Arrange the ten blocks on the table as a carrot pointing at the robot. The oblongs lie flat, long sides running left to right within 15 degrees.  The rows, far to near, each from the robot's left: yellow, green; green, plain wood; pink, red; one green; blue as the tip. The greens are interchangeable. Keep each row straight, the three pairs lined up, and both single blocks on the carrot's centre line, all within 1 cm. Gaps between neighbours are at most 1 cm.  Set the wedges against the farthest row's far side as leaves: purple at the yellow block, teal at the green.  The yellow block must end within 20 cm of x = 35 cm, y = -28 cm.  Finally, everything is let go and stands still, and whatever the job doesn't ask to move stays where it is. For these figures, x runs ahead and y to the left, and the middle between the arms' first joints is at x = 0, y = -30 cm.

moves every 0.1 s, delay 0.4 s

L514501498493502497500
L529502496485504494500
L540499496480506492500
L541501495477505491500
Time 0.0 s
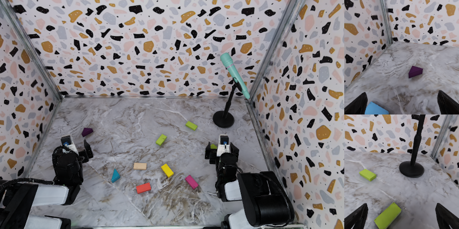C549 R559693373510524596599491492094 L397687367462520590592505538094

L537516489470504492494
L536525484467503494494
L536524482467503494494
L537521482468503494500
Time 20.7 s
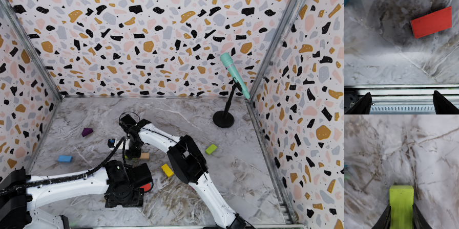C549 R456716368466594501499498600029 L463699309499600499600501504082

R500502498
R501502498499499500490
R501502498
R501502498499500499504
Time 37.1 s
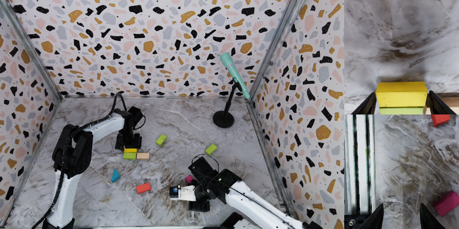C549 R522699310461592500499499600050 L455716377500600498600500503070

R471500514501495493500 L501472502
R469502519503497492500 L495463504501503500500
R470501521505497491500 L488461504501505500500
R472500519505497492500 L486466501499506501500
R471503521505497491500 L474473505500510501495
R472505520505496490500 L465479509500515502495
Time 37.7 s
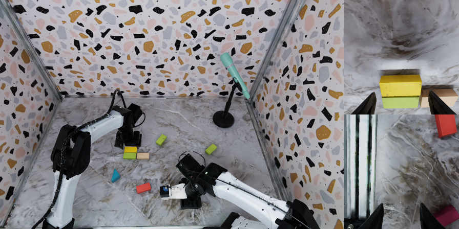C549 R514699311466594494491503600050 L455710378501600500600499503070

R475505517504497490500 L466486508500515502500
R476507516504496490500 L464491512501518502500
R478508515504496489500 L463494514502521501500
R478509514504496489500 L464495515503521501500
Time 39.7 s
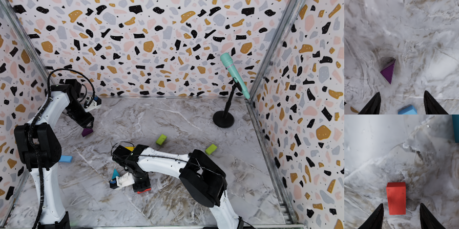C549 R474710331494600501470498595050 L401694398506599514578504438057

R512515498500499493500 L497525503497508496500
R512515497500499493500 L496526503497507496500
R512515497500499493500 L496527504497506497500
R512514497500499494500 L495526505497505497500
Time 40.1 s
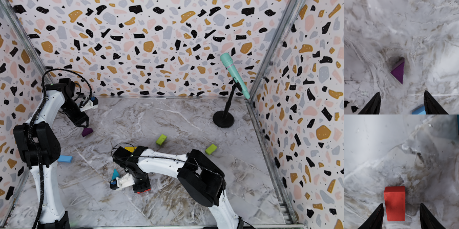C549 R473712331493600501470497595050 L397695401508599514571504430057

R512513497500499494500 L496525506498505497500
R512513497500499493500 L497522506498504497500
R510511498500499494500 L499519506499504497500
R508507498500499496500 L500517506499503497500
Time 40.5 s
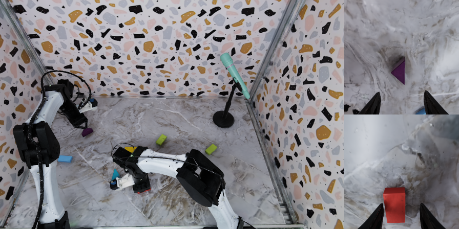C549 R473713331493600501470497595050 L395697400509599512568503426057

R506503498 L501517505499503497500
R503500499 L501517505499502496500
R500498500 L501517505499502496500
R500498500 L501515504499502497500
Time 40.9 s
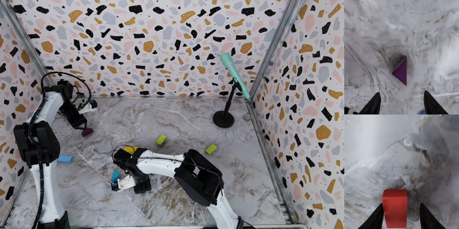C549 R475716331497600501469498595050 L394699401509599512566503425057

R499498500 L500509502
R499498500 L501502502
R499498500 L501498502
R499498500 L500498501
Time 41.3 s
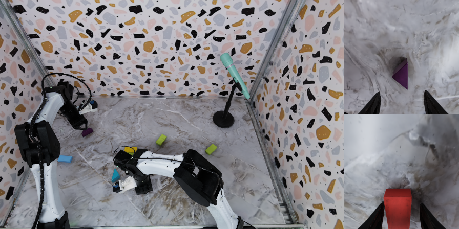C549 R476717330499600501469499595050 L394701401511599511565501424057

R499498500
R499498500
R499498500
R499498500
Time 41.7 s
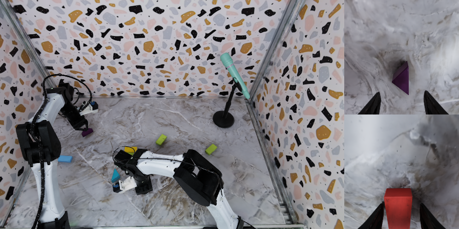C549 R476717330499600501469499595050 L394703402512599511564500424057

R499498500
R499498500
R499498500
R499498500
R499498500
R499498500
R499498500
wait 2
R499498500
R499498500500500500471
R499498500500500500471
R499499501500500500484
R498498501501500501494
R498499501501500501494
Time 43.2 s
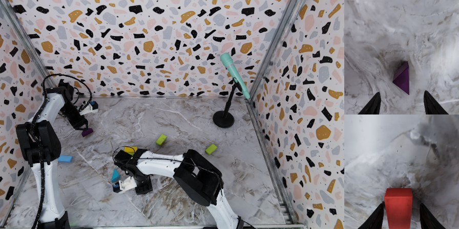C549 R476717330499600501469499595044 L394703402512599511564500423057

R498499501501500501494
R498485502501500501504
R499471502
R497462509500503501500
R498462516500505500500
R499475527499510498500
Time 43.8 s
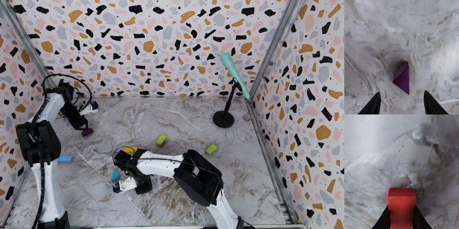C549 R476716330499600501468499595029 L394703402512599511564500423057

R503488535498513496500
R506501537497515495500
R506516537495516493500
R506523536495516493500
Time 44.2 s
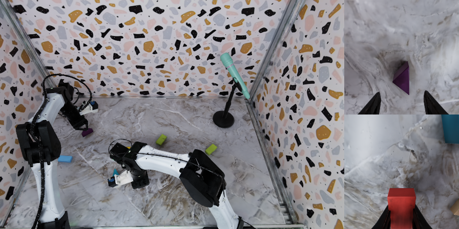C549 R472702334494600504470495595029 L394703402512599511564500423057

R502523536495515494500
R503526531496514495500
R503530524496512495500
R505536512496508495500 L500507500
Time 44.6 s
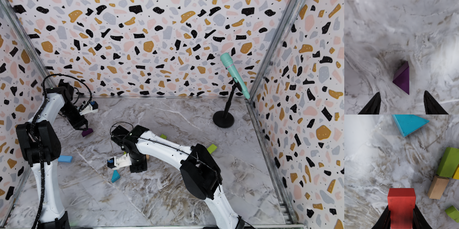C549 R471699347494600504484495599029 L394703402512599511564500423057

R505537505497505495500 L499513500499499500500
R504534502497503496500 L499516500
R504533501498503497500 L499516502
R504533502498502497500 L499516504
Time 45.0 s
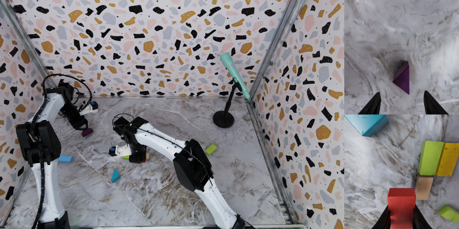C549 R470702356496600504494496600029 L394703402512599511564500423057

R505534501497502496500 L499517504
R505532502498502497500 L499516504
R505531501497502496500 L499516503
R506530502497502496500 L499516504
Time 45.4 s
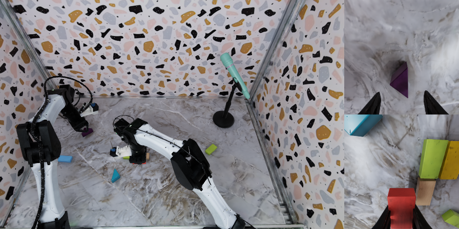C549 R470706356496600503496497600029 L394706401512599509564499423057

R506528504497502496500 L499515505
R505526505498502497500 L499514505
R505524504498502497500 L499512504
R505522503498502497500 L499509503
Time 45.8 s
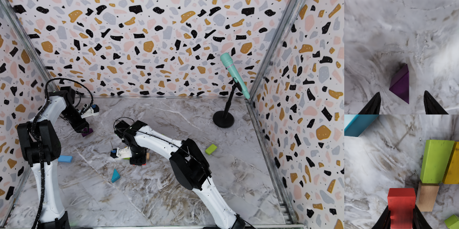C549 R470709356496600503496497600029 L394708402512599510564500423057

R505522502498502497500 L499507503
R506522502498502497500 L499507503
R506522502498502497500 L499507502
R506520501497502496500 L499505501
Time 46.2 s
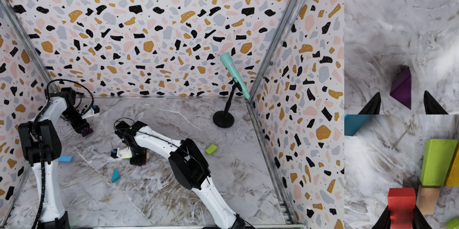C549 R470710357497600503496497600029 L394710402512599510564500423057

R505514500498501497500
R503506499
R500498500
R500496500
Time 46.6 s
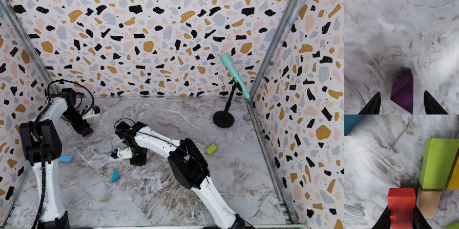C549 R470713358497600503497497600029 L394712403512599510565500424057

R500495500
R500496500
R500496500
R500496500
